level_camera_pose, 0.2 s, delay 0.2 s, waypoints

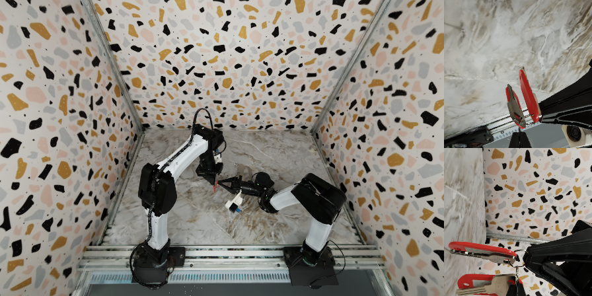R 14 720 405, -98 2 22, -5 -99 -12, 1. L -21 703 399, 18 95 -26, 94 -24 -24, 2. Camera 874, 2 76 64, 100 -3 0
R503680351402502522495401488001 L495676350518595474594476476002

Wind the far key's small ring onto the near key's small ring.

R504682351403505523493401491000 L495675350519595474594475476000
